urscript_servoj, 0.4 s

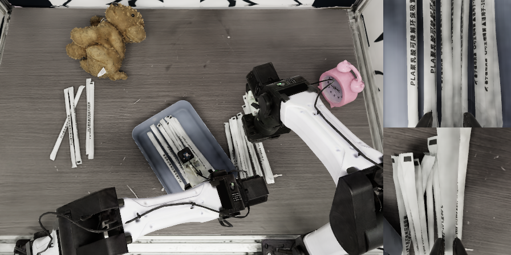R joints 19 100 71 -61 -1 6, 292 -204 73, -1 0 -100, 23 -97 -1, 7. L joints -73 126 94 -61 -23 -107, 170 -51 30, 34 20 -92, 54 -84 1, 27. Camera 52 -29 843, 32 0 -95, 0 -100 0
servoj([0.3344, 1.7488, 1.2342, -1.0570, -0.0118, 0.1021]) # right
rq_move(233) # right
servoj([-1.2667, 2.2019, 1.6330, -1.0689, -0.3961, -1.8694]) # left
rq_move(173) # left

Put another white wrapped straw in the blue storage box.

rq_move(238) # right
servoj([-1.1686, 1.9433, 1.4072, -1.0257, -0.3579, -1.6223]) # left
rq_move(172) # left
